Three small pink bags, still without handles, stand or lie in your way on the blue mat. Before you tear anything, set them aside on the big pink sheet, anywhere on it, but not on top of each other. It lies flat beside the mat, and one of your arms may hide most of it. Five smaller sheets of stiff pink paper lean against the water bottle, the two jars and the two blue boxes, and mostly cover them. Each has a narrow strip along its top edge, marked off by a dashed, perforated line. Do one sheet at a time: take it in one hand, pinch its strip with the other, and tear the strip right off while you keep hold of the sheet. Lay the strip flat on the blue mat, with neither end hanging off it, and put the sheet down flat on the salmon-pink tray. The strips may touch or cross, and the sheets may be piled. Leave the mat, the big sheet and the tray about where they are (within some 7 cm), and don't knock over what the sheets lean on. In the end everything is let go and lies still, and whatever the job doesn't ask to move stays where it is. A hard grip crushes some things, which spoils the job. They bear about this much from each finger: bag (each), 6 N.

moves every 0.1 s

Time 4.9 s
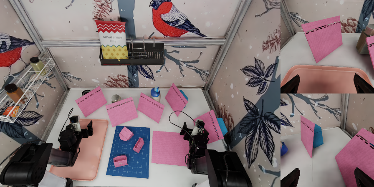C548 R576689362521520596597507477095 L411692371500526597600499500095

L514501501495505502495
L528502502491509504495
L540500503488513506500
L542498505487514507500
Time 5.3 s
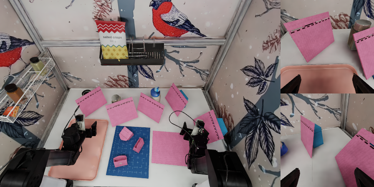C548 R576689362521520596597507477095 L421691371510532594599501489091

L540504501483514508500
L538509497481513509500
L538511492480514509500
L538510488480514510500
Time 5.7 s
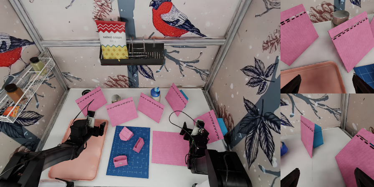C548 R576689362521520596597507477095 L433692372521546587597504475091

L536508483480514510500
L536506479480514509500
L534504477480513509500
L533503476479513510500
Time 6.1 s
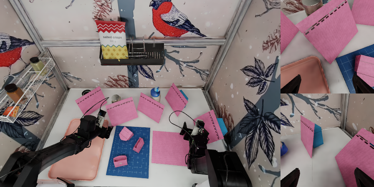C548 R576689362521520596597507477095 L447693366529564571590506457091

L534502476479512510500
L534504476478512510500
L520509481483508509500
L516509482483507509500
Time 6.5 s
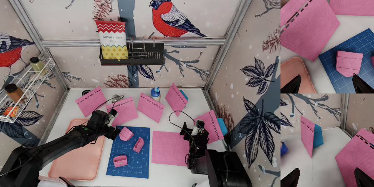C548 R576689362521520596597507477095 L459692361532577555583505445091

L515507483484506508500
L519502487486507507500
L515500489490505504500
L511501489491504504500
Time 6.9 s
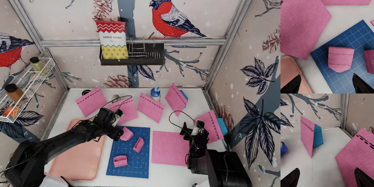C548 R576689362521520596597507477095 L464693358529585544580504440091

L509502490491504504500
L512500492492504503500
L512498494493504502500
L511499493493503502500
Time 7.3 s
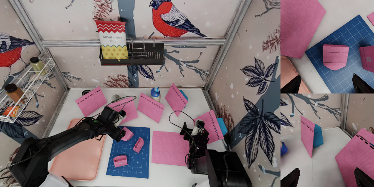C548 R576689362521520596597507477095 L466693356528588538578503437091

L510499494494503502500
L510499494494503502500
L509499494494503502500
L507498496496502501500
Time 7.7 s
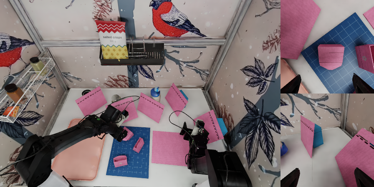C548 R576689362521520596597507477095 L469693355527590533575501434091

L504498496497501500500
L502499497
L503498498
L503498498
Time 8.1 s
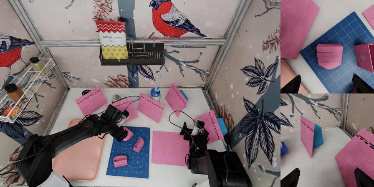C548 R576689362521520596597507477095 L469693354527591532575501434091

L503498498
L503498499
L502499500
hold
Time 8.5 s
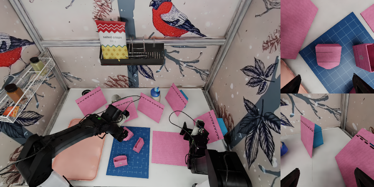C548 R576689362521520596597507477095 L470693354527591531575500434091

hold
hold
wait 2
L504511504
L508523508
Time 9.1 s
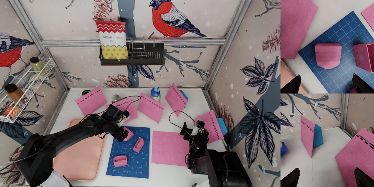C548 R576689362521520596597507477095 L470694354527591530575500434091

L511533512
L512537513
L511535512
L510533511
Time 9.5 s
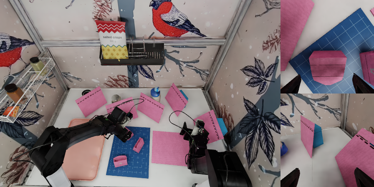C548 R576689362521520596597507477095 L474705358527592529575499434091

L508527509
L506522507
L503517504
L501515502
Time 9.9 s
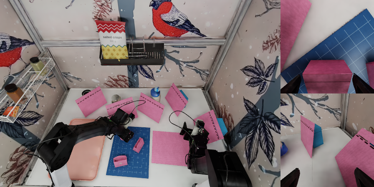C548 R576689362521520596597507477095 L477710361528591530575499434091

L500513500
L499513499
L498511498
L497509497
